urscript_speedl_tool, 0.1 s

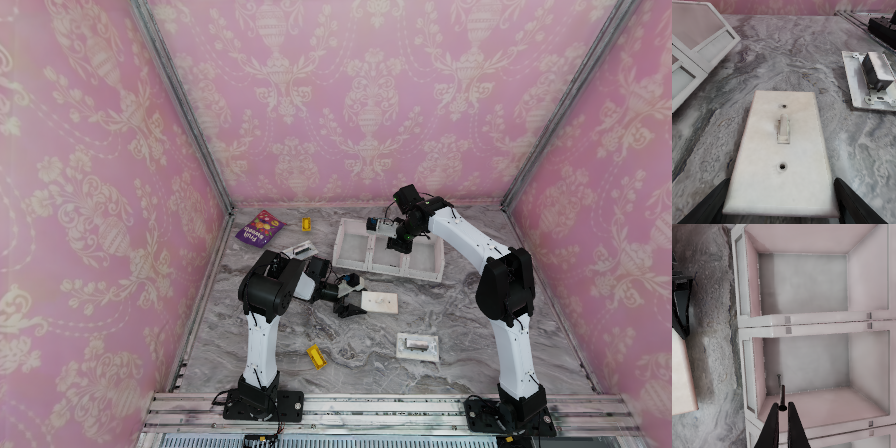R 150 763 565, -33 92 22, 24 -14 96, 5. L 61 873 431, 93 37 -8, -7 -4 -100, 71. Camera 897, -2 76 65, 100 3 0

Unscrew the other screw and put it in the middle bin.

speedl(in_tool([0.000, -0.001, -0.006, 0.00, 0.00, 0.00]), a=5) # right
rq_move(255) # right
speedl(in_tool([0.000, 0.000, 0.000, 0.00, 0.00, 0.00]), a=5) # left
rq_move(123) # left
